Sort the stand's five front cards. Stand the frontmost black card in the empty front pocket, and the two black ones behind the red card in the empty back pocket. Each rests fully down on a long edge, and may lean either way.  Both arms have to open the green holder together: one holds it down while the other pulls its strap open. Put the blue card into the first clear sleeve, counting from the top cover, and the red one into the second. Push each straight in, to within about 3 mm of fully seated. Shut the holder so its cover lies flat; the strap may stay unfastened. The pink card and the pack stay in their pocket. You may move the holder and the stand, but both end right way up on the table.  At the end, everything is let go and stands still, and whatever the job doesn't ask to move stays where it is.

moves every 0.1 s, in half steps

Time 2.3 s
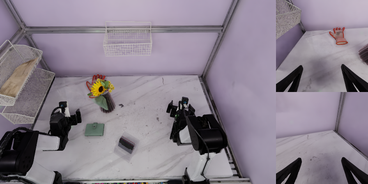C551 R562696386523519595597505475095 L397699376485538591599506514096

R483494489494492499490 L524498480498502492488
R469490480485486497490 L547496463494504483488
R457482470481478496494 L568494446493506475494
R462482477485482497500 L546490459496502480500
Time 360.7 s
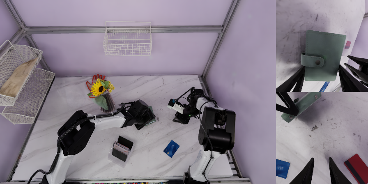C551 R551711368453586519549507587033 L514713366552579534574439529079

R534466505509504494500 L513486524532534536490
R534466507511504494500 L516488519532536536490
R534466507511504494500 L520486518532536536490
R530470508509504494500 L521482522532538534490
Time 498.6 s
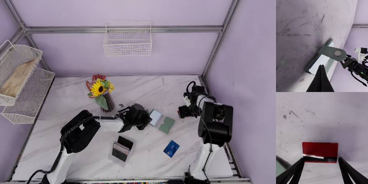C551 R573720378492596526599504516080 L517717370565564541550423541000

R438426487514448499500 L484524493494496510500
R433430486516446499514 L484524493494496510500
R433436484516444501500 L484524493494496510500
R433440482516444501494 L484524493494496510500
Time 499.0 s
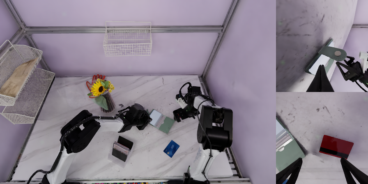C551 R563716372484596523592505540089 L517717370565564541550423541000

R427450477516446501486 L484524493494496510500
R425458473516446501492 L484524493494496510500
R441462484516460501500 L484524493494496510500
R449464491517464502500 L484524493494496510500
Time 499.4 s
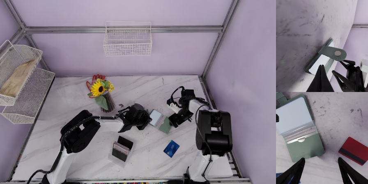C551 R552715365478596518580507560078 L517717370565564541550423541000

R456466497517468502500 L484524493494496510500
R454466498519468502500 L484524493494496510500
R458464503519472502500 L484524493494496510500
R465464510521478502500 L484524493494496510500
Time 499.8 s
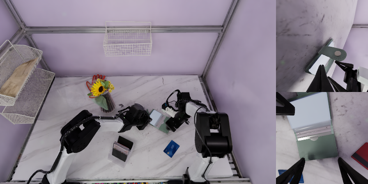C551 R546717360475596514571508570078 L517717370565564541550423541000

R471466518521484502500 L484524493494496510500
R474468522521488502500 L484524493494496510500
R477468525521488502500 L484524493494496510500
R477468525519490502500 L484524493494496510500
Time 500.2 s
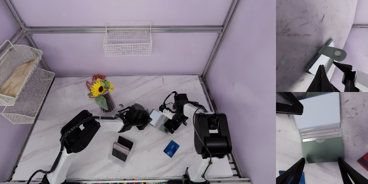C551 R543718359474596513567508573078 L517717370565564541550423541000

R483466526519492502500 L484524493494496510500
R484470530519494502500 L484524493494496510500
R484474530519494502500 L484524493494496510500
R486472532519494502500 L484524493494496510500
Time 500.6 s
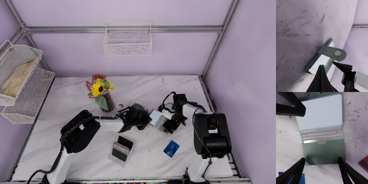C551 R542718359474596514566507575078 L517717370565564541550423541000

R488472529517496502500 L484524493494496510500
R489472527517496502500 L484524493494496510500
R491472526515496503500 L484524493494496510500
R491470526515496503500 L484524493494496510500
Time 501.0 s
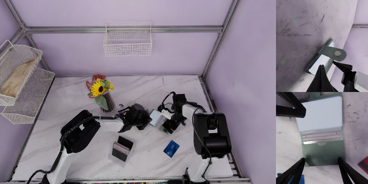C551 R542719359474595515566506575078 L517717370565564541550423541000

R491470526515496503500 L484524493494496510500
R491472524515496503500 L484524493494496510500
R493472522513498503500 L484524493494496510500
R496476519511498502500 L484524493494496510500
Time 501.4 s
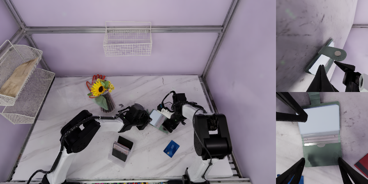C551 R541717361473594518565504576078 L517717370565564541550423541000

R499484513506500501500 L484524493494496510500
R500492510 L484524493494496510500
R501496504 L484524493494496510500
L484524493494496510500
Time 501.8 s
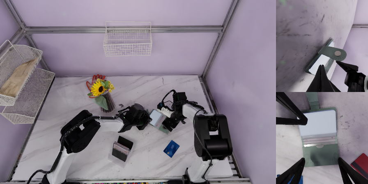C551 R541715363472594520565503576078 L517717370565564541550423541000

L484524493494496510500
L484524493494496510500
R521496512498514498505 L484524493494496510500
R542494522493528495505 L484524493494496510500
R557494529490540494509 L484524493494496510500
